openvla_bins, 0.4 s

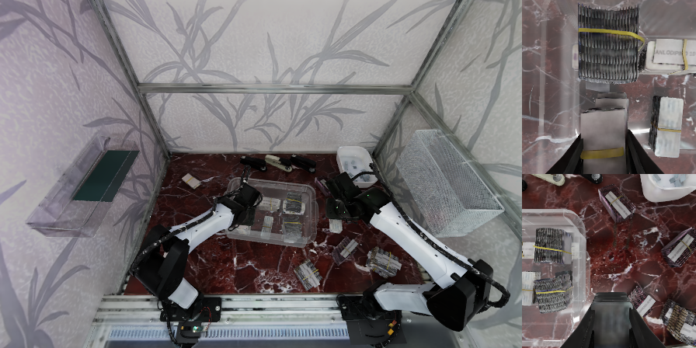R 268 131 794, 5 20 98, 99 10 -8, 31. L -71 173 892, 2 24 97, 99 10 -4, 45. Camera 883, 1 -63 -77

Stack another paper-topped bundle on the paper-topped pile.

128 128 128 128 128 128 60 126 134 133 126 127 128 0
